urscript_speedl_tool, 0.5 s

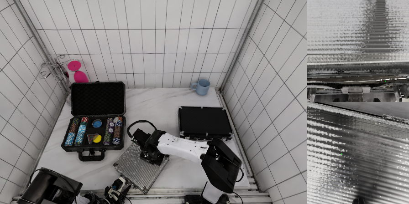R -14 802 304, -7 99 7, 91 10 -41, 0. L -136 861 207, 54 39 74, 80 1 -59, 33. Camera 881, 0 76 65, 100 1 0

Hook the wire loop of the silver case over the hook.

speedl(in_tool([0.000, 0.000, 0.000, 0.00, 0.00, 0.00]), a=5) # right
rq_move(255) # right
speedl(in_tool([0.001, 0.001, -0.044, 0.27, -0.15, -0.02]), a=5) # left
rq_move(122) # left
